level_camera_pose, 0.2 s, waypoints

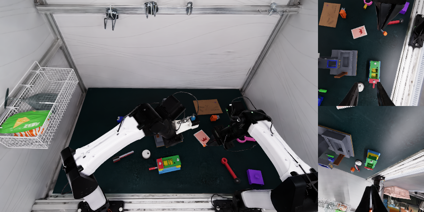R 233 685 349, -55 84 2, 37 26 -89, 2. L 82 603 338, 47 86 20, 25 9 -96, 33. Camera 877, 1 77 64, 100 -1 0
R558671337445584502537526411002 L520651334547586520525509404033

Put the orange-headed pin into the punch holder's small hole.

R542669341434576498526520405000 L521651335547586520525509403033
